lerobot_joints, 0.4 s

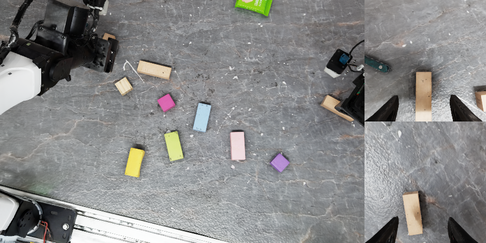R joints -5 112 80 -50 -13 -72, 399 -303 54, 16 22 -96, 92 -39 6, 65. L joints -9 97 52 -14 -1 -1, 394 247 43, 51 -7 -86, -12 -99 1, 65. Camera 141 0 755, 17 4 -98, 23 -97 0
{"right_j1.pos": -4.8, "right_j2.pos": 111.8, "right_j3.pos": 80.3, "right_j4.pos": -50.1, "right_j5.pos": -13.4, "right_j6.pos": -72.0, "right_grip.pos": 70, "left_j1.pos": -9.0, "left_j2.pos": 97.0, "left_j3.pos": 51.6, "left_j4.pos": -13.5, "left_j5.pos": -0.7, "left_j6.pos": -1.4, "left_grip.pos": 70}

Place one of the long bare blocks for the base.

{"right_j1.pos": -3.7, "right_j2.pos": 115.2, "right_j3.pos": 79.9, "right_j4.pos": -52.6, "right_j5.pos": -9.5, "right_j6.pos": -77.6, "right_grip.pos": 70, "left_j1.pos": -9.2, "left_j2.pos": 99.4, "left_j3.pos": 49.8, "left_j4.pos": -10.4, "left_j5.pos": -0.9, "left_j6.pos": -1.5, "left_grip.pos": 70}
